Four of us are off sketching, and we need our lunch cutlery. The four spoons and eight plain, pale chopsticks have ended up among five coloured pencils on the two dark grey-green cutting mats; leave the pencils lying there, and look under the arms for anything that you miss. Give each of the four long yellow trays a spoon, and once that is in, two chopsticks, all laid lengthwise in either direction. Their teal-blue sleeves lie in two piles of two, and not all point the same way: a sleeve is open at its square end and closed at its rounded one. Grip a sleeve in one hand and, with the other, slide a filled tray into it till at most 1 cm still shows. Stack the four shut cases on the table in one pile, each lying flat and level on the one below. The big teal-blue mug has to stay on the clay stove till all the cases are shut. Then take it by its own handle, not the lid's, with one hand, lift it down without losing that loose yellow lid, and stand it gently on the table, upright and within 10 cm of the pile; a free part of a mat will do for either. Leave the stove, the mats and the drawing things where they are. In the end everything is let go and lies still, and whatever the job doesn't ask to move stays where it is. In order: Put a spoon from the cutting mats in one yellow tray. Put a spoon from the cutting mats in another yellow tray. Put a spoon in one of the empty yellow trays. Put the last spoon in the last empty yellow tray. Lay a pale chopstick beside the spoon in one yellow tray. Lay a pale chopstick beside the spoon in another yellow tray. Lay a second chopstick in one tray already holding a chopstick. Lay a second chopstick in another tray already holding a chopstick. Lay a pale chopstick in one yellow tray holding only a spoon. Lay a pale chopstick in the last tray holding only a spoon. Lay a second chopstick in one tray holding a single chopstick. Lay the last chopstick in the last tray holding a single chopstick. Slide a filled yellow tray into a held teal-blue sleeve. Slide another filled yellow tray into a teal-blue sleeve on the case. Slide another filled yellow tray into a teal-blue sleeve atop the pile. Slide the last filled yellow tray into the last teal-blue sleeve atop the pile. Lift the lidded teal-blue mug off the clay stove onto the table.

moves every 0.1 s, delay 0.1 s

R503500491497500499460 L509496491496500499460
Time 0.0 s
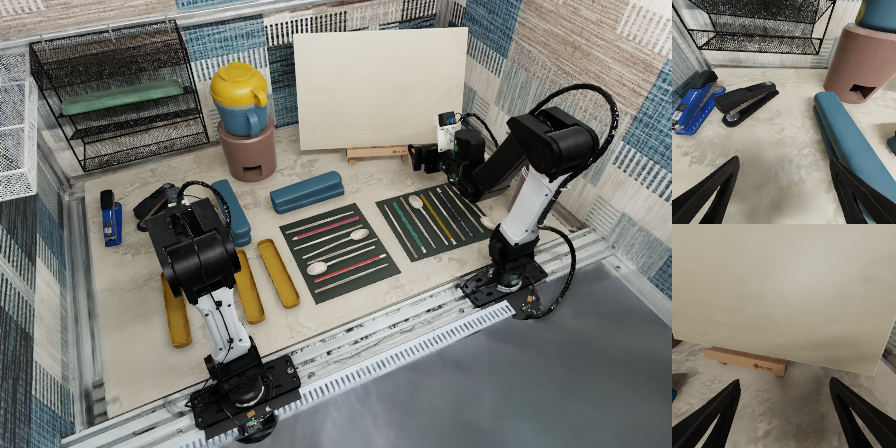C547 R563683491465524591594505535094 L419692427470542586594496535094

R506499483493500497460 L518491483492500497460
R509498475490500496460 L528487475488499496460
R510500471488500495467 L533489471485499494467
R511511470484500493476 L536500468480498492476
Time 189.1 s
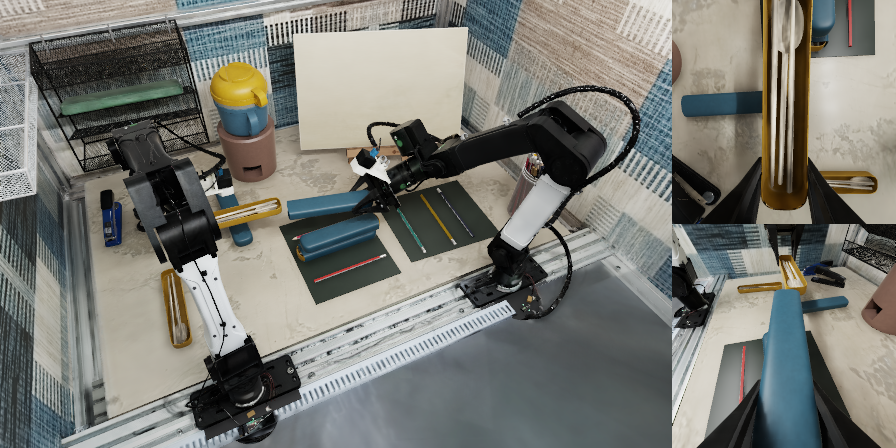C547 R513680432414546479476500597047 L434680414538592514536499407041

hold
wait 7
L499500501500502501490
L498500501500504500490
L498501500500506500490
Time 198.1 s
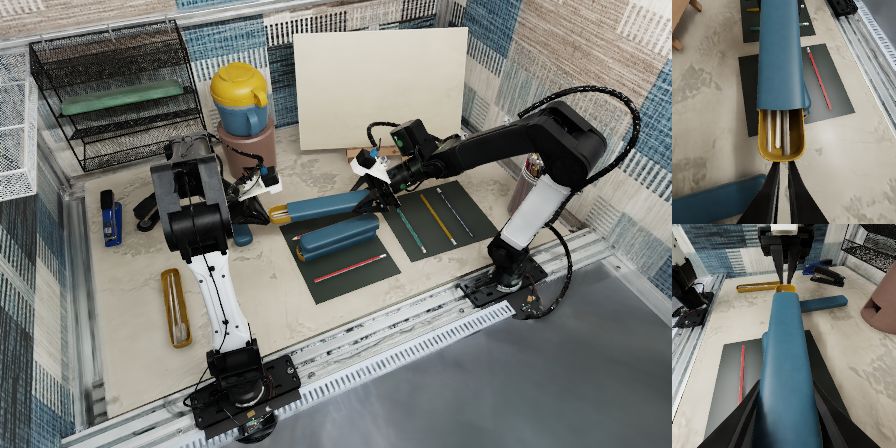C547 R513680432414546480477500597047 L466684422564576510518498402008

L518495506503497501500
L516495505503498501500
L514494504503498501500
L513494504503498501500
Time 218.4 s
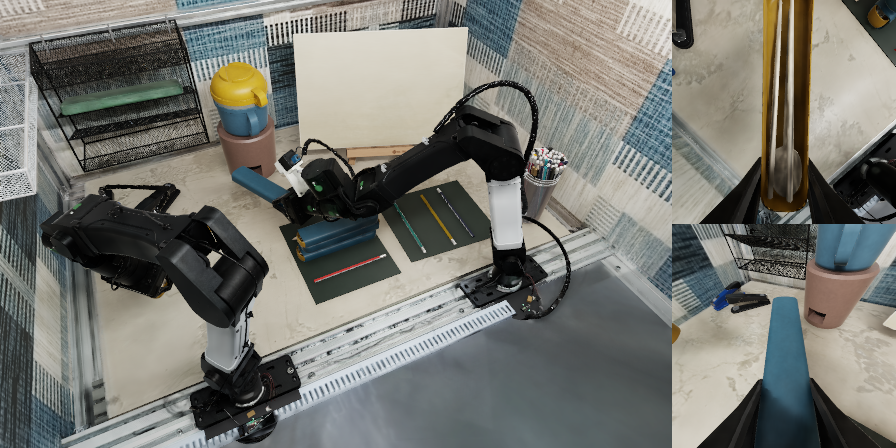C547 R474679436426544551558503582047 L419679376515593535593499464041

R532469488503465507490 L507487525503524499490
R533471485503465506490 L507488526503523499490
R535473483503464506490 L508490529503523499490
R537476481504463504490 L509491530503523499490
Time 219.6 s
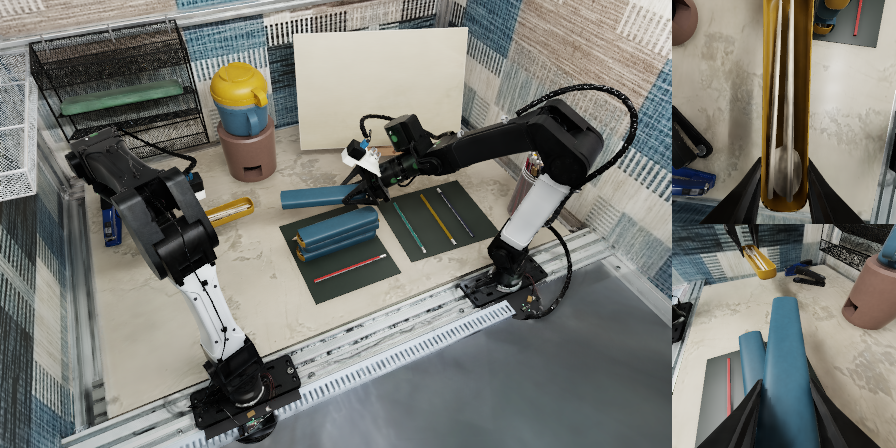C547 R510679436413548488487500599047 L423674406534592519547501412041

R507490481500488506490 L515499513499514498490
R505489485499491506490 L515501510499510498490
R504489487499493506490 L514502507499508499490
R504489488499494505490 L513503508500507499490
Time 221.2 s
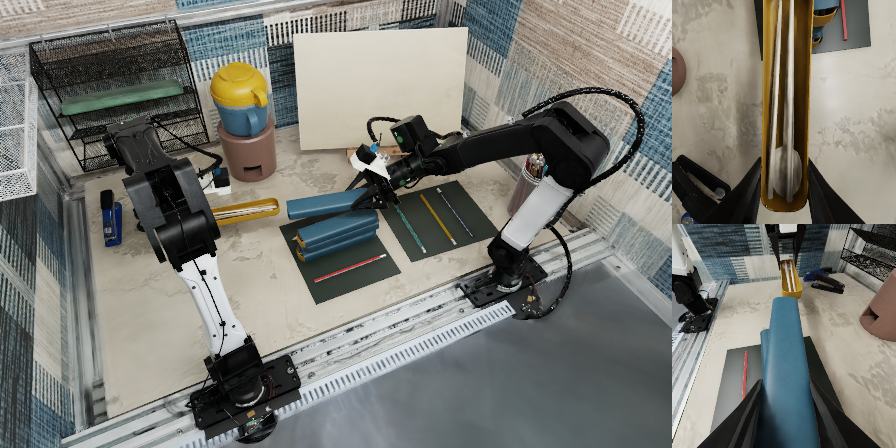C547 R512677431413544479476500597046 L433677414537592513529502404041

L503503499
L503503499
L502502499
hold
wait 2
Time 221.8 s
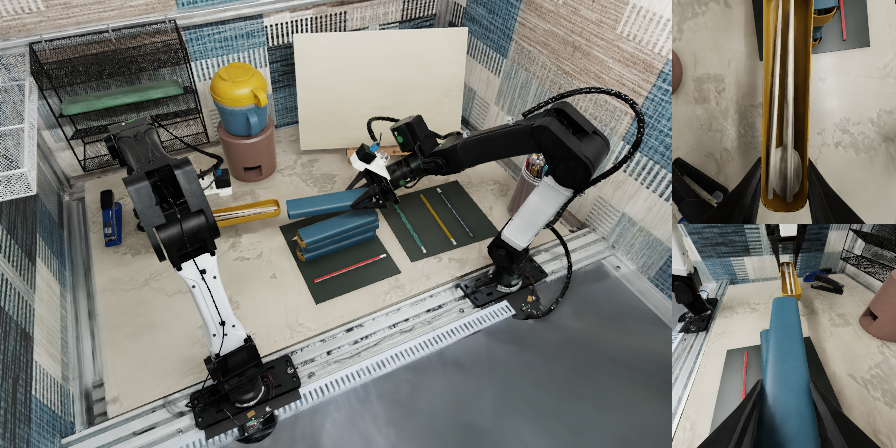C547 R512677431413544479476499597046 L433678414537592512529501404041

hold
hold
hold
hold
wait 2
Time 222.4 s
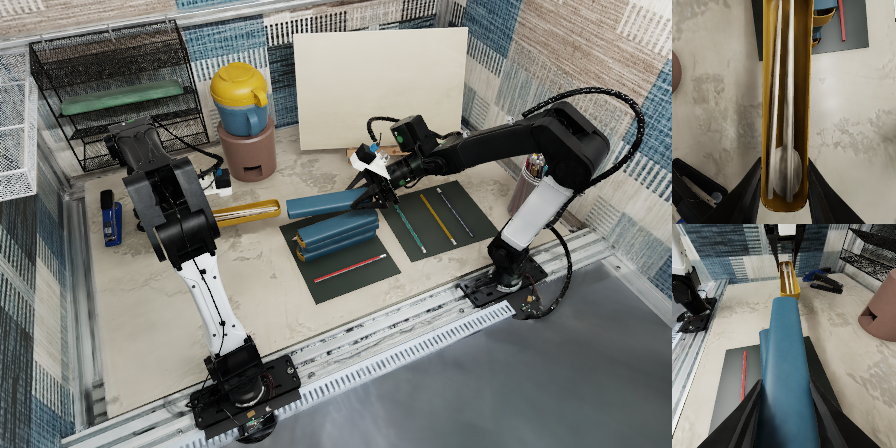C547 R512677431413544479476499597046 L434678414538592512529501404041

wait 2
L506499503500502499490
L510499504500503499490
L510499505500503500490
L510498505501503500490
L508498504501503500490
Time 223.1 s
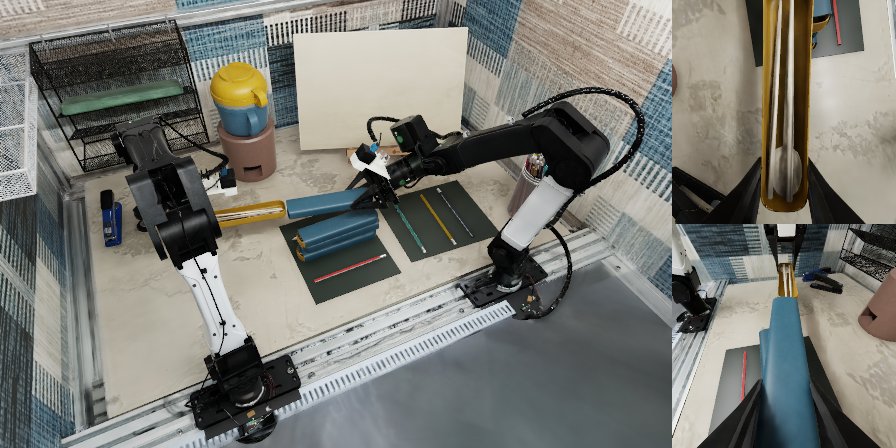C547 R512677431413544479476499597046 L437678415539592510525499403041

L507498504501503500490
L505498503
L505498503501502500490
L506498504501502500490
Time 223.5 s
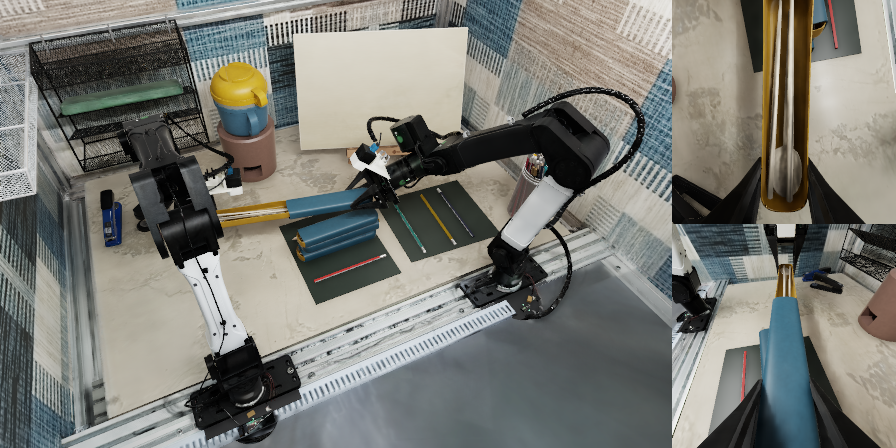C547 R512677431413544479476499597046 L439678416539592508523499403041

L507498504501503500490
L505498503
L502498503
L499498502
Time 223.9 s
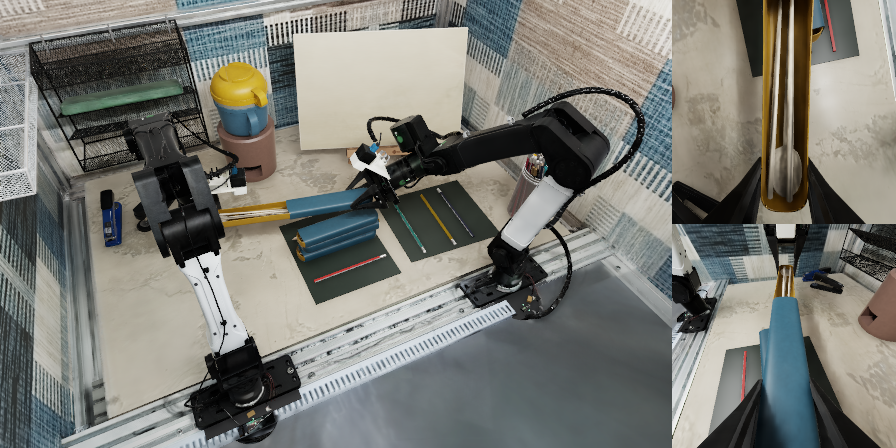C547 R512677431413544479476499597046 L441678416539592507521499402041

L499498502
L500498502
L500498502
L500498502
L500499502
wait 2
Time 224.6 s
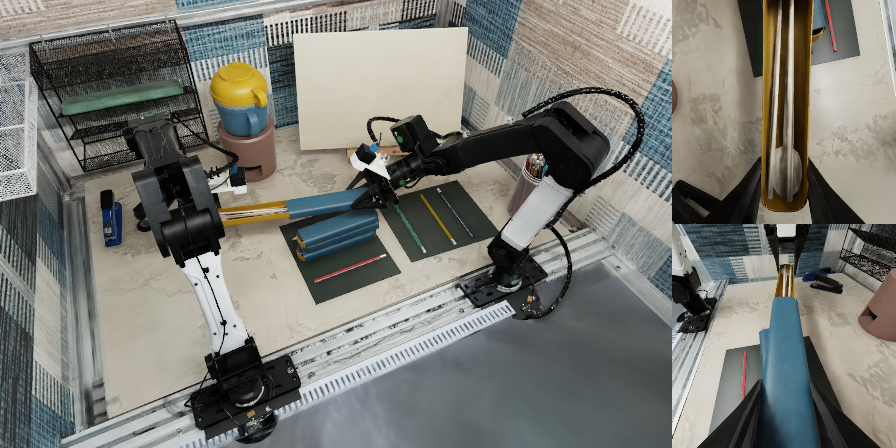C547 R512677431413544479476499597046 L441678416539592508520500402041

hold
L513500503
L526500505501499500490
L539501507
L544500507501496500490
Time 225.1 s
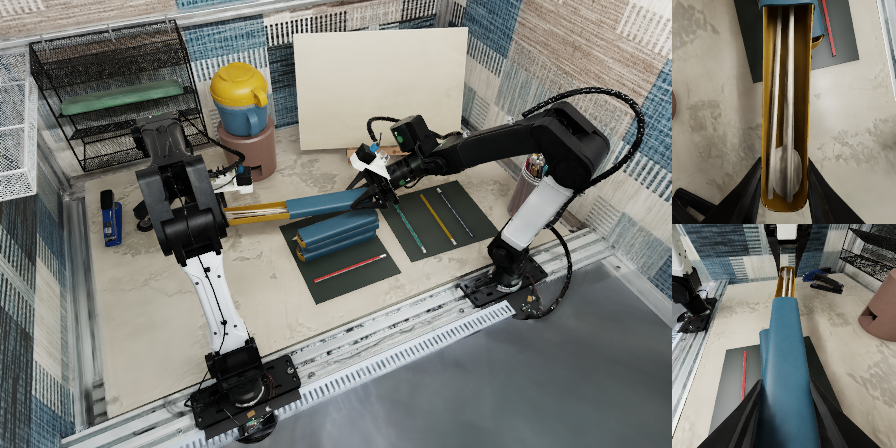C547 R512677431413544479476500597046 L448680418540591506518498402041

L530495505502496501490
R499498501 L530494504502495501490
R499498501 L533495504502495501490
R499498500 L529495503502496500490
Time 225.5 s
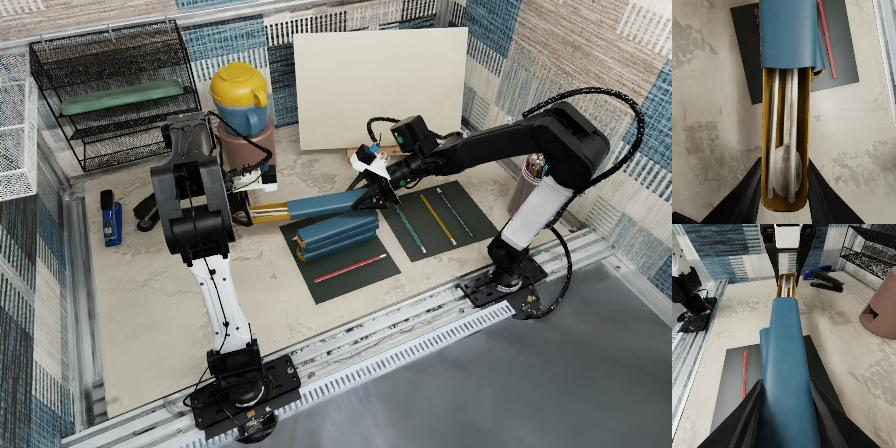C547 R512677431413544479477500597046 L459680420540591506520497402041

R499498500 L529494504503496501490
R499498500 L528495503503496500490
R499498500 L521495502503497501518
L511495501502497501518
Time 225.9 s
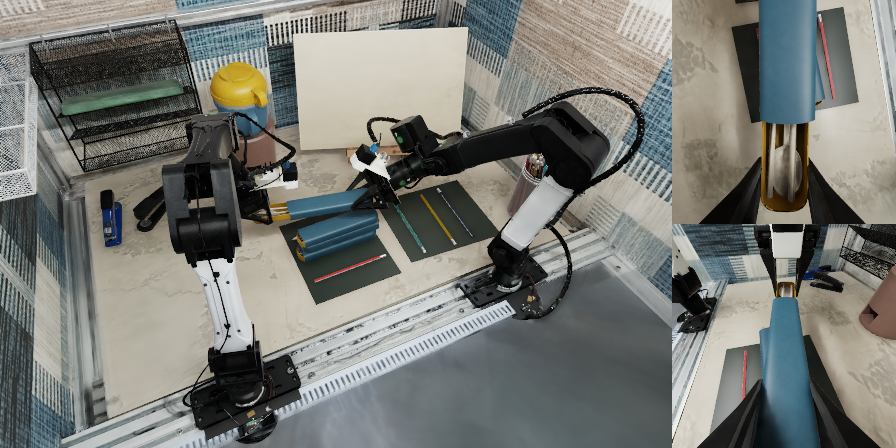C547 R512677431413544479477500597046 L469680422540591507522498402041

R499498501 L501495499502497501517
R499498500 L497495499503497501500
L497495499503497501500
L497495499503498501500
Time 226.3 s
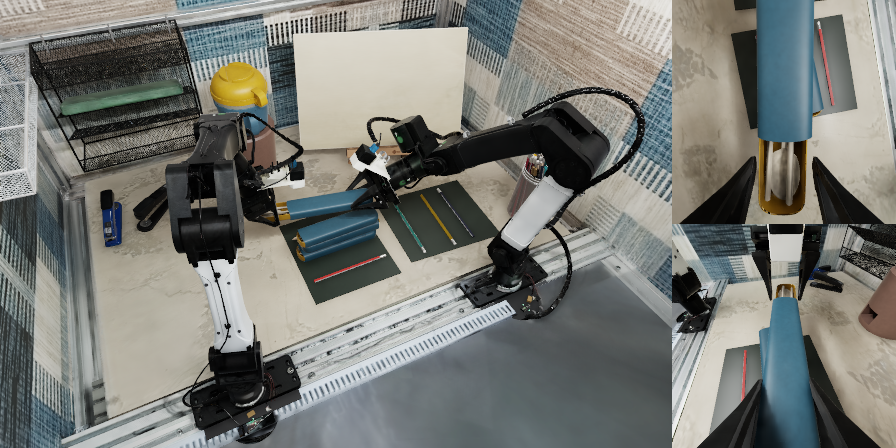C547 R512677432413544479477500597046 L470680422540591506522497403058

L497495500503498501500
L488499499504499496500
L479503497504500490500
L472505495504501486500
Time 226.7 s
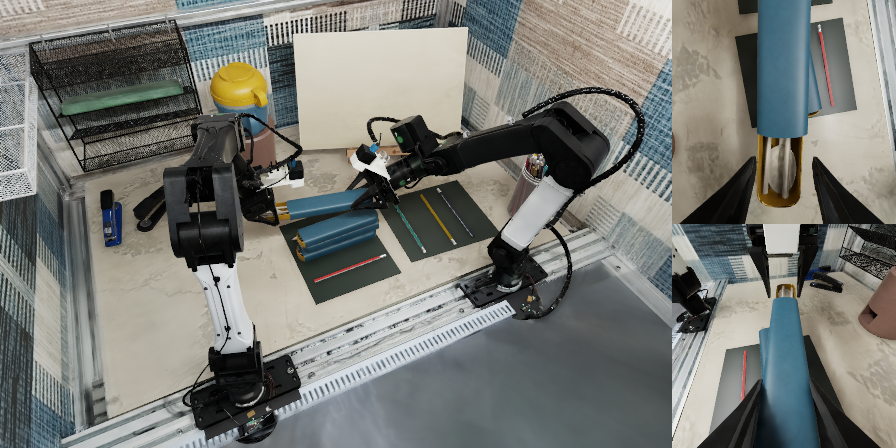C547 R512677432413544479477500597046 L468679421543590510525499403058

L475504496504503486500
L484504496504505487500
L493507495501506488500
L495509495500506489500
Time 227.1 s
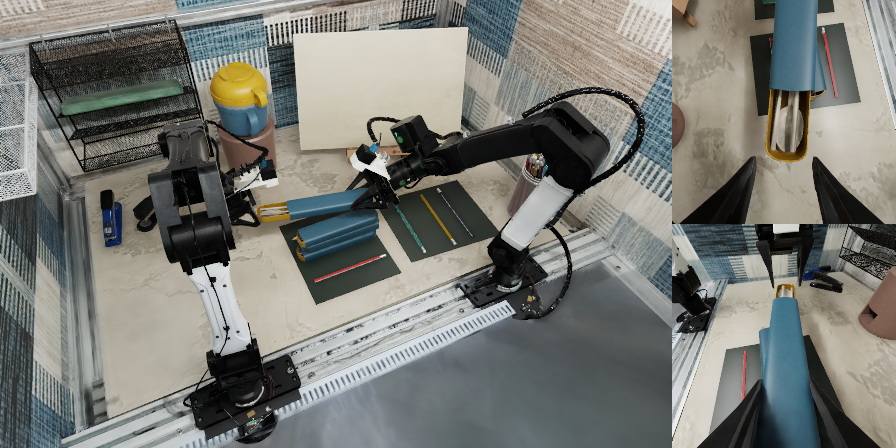C547 R512677432413544479477500597046 L459678421552584517526503404058

L495509494499505490500
L494508495499504491500
L494507495499503491500
L494507495499503491500
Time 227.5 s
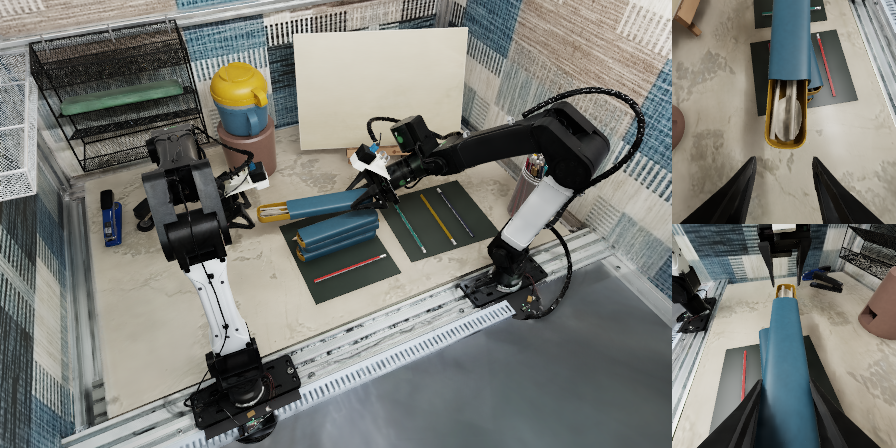C547 R512677432413544479477500597046 L456679420557580517525503403058

L494507495499503492500
L496506496498503493500
L499506497498503494500
L501505498498503495500
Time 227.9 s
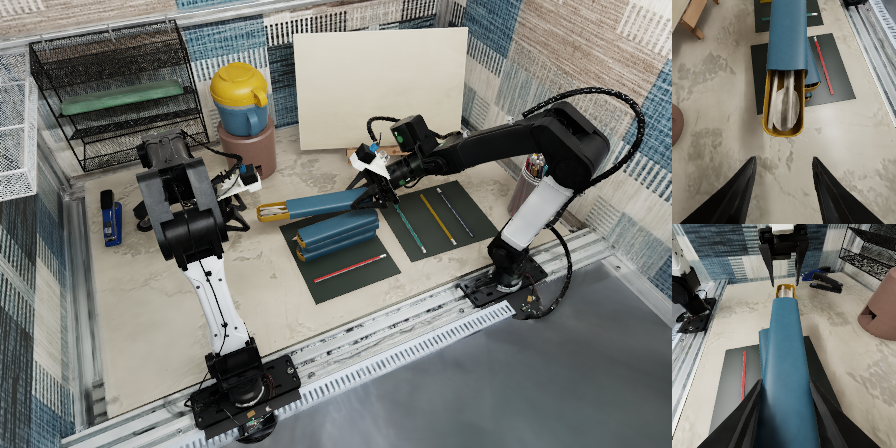C547 R512677432413544480477500597046 L455680419561578517524502403058

L501504499498502496460
L500504500498501497460
L500504500498501497469
L499503500498501498490
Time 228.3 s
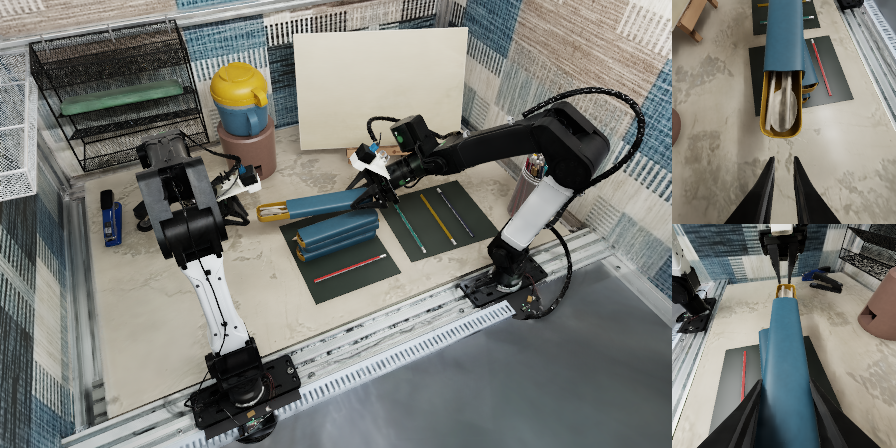C547 R512677432413544480477500597046 L455680419563576516523501403014

hold
hold
hold
hold
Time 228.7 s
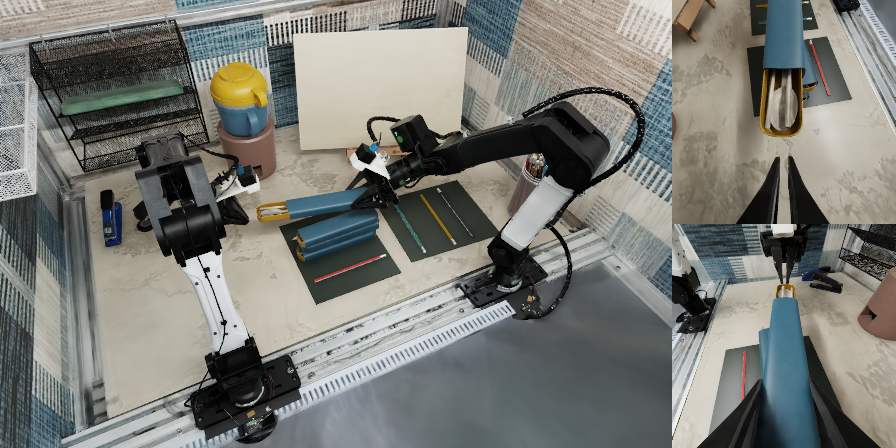C547 R512677432413544480477500597046 L455681418564576514522500402008

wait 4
L513500503
L525500507
L535499510
L539498510
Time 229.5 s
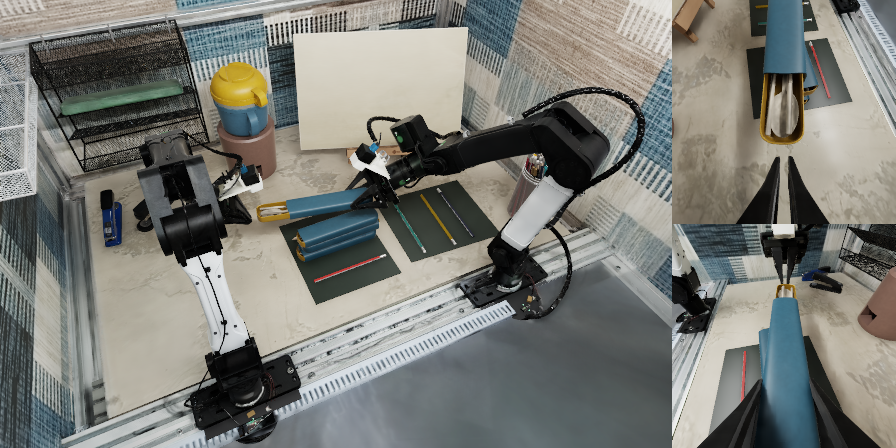C547 R512677432413544480477500597046 L460682420564576512521498402008

L531495509
L524493508503496500500
L520493507503496500500
L519494506503497500500
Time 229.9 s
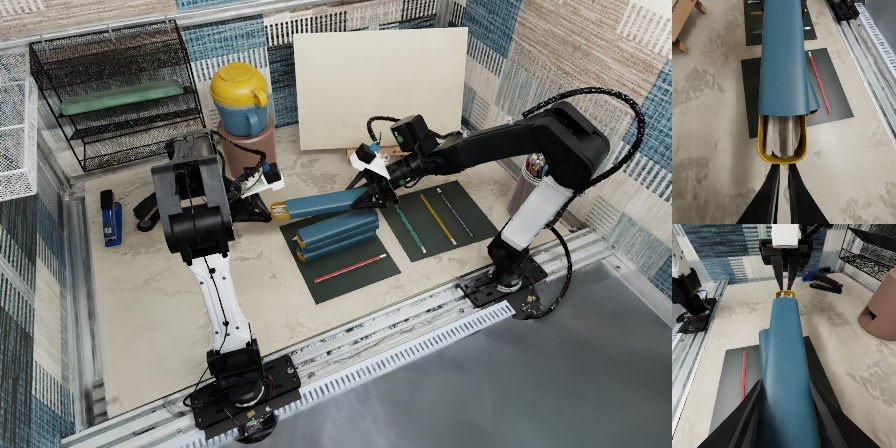C547 R512677432413544479477500597046 L467682422564576511521497402008

L517493506503498500500
L514493505503498500500
L513493504503498501500
L513493503503499501500
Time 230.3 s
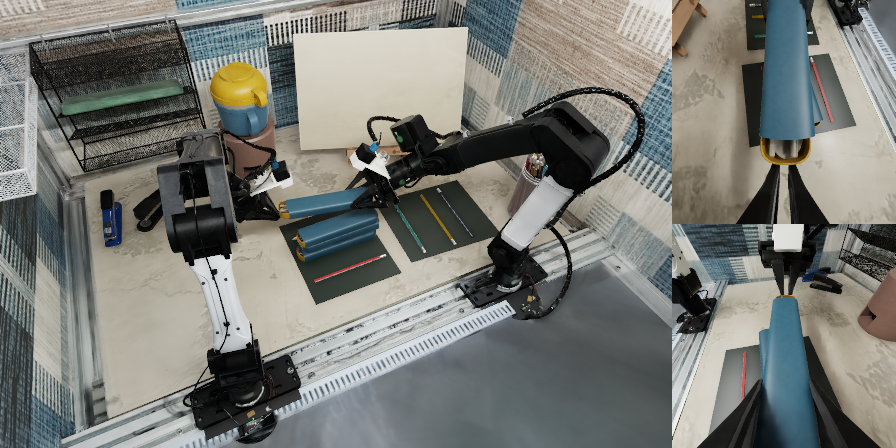C547 R512676432412544479477499597046 L472682423564576512522497402008

L513493502503499501500
L512494502503499501500
L508494502504499501500
L506494501504499501500
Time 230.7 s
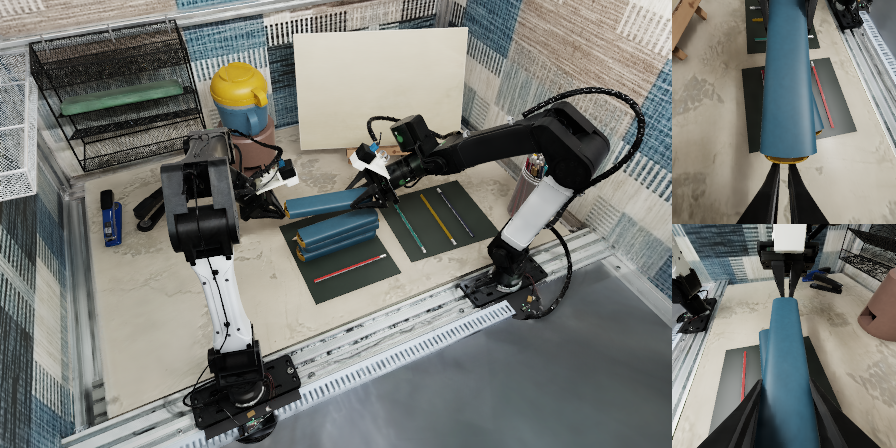C547 R512676432412544479477500597046 L474682424564576512522496403008

L506494500504500501500
L506494500504500501500
L505494500504500501500
L505494500504500501500
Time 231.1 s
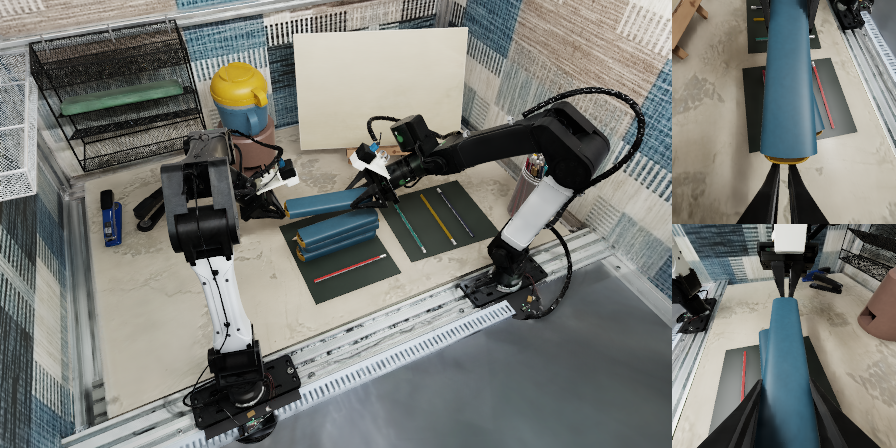C547 R512676432412544480477500597046 L474682424564576513523497403008

L505494501503500501500
L504496502
L504498501
L503499500
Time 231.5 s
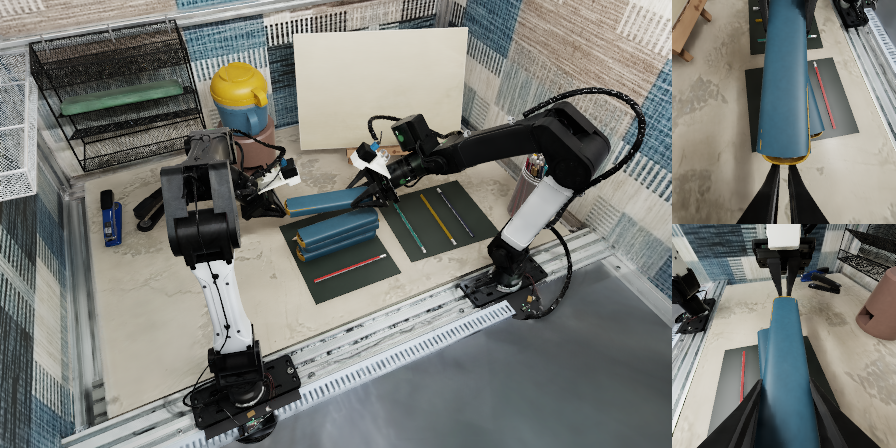C547 R512676432412544480478499597046 L475681424562577515523500403008

L503499500
L503498500
L503498500
L503498500
L490494500502497498500
L476490500503494497500
R503501499501495501490 L475485507505487496537
R506502498502491502490 L477483513507480495537
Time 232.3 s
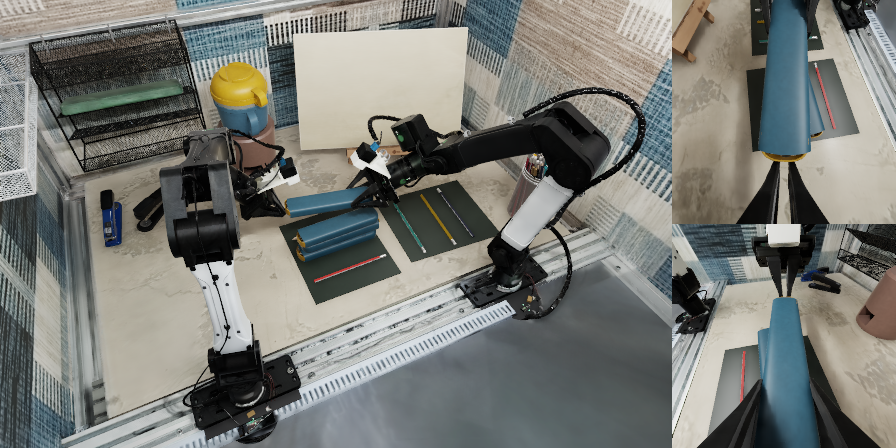C547 R512676432412544480477499597046 L473679424563576517526501403016

R510503498503487503490 L483485517507476497521
R512505498502485502490 L486487521507473497500
R513512497502485501490 L485487527507471497500
R512517495501485501490 L483487530507469497500
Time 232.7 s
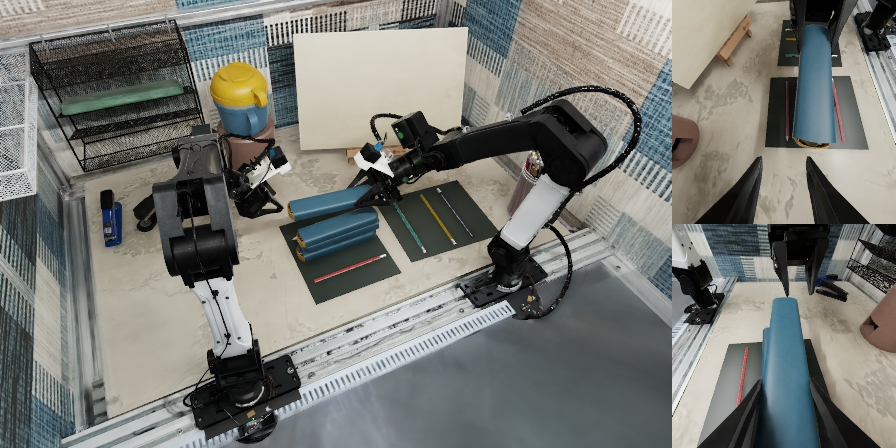C547 R514676432414542471465492593046 L471673427561569538547506412045

R510516493499489501490 L483487532507469497500
R508511494498493500490 L482487534507468498500
R506505495497496500490 L479487535508466499500
R505504497496498499490 L477487536508465500500
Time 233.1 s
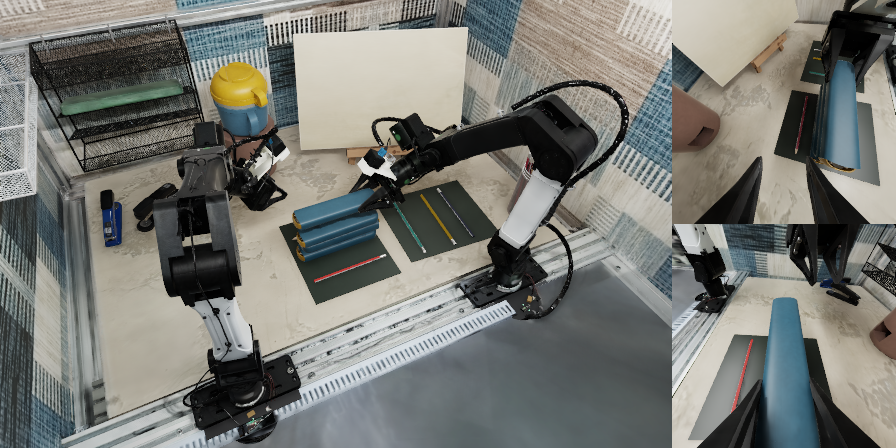C547 R515679431416542465458489590047 L473668433555563555567507426045

R505504498496499499490 L474485536509464500500
R505504498496499499490 L472483537510463500500
R504504498496499499490 L471482537510462500500
R503504498497500499490 L470481536510462500500
